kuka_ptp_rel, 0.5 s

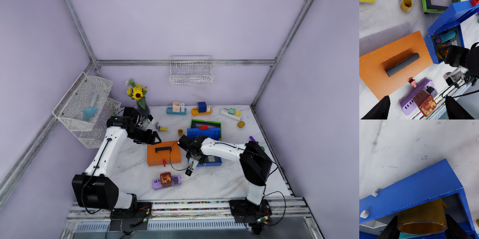R joints 52 108 77 -54 16 -101, 257 -47 54, 26 -11 -96, 46 89 2, 55. L joints -5 83 81 -73 32 7, 277 186 220, 17 -55 -82, -34 -81 47, 70. Camera -128 63 874, 64 -1 -77, -2 -100 0

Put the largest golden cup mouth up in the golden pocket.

R: PTP_REL {A1 -0.06, A2 -0.08, A3 -0.08, A4 0.09, A5 0.11, A6 -0.06}
R: GRIP(43.9)
L: GRIP(70.8)
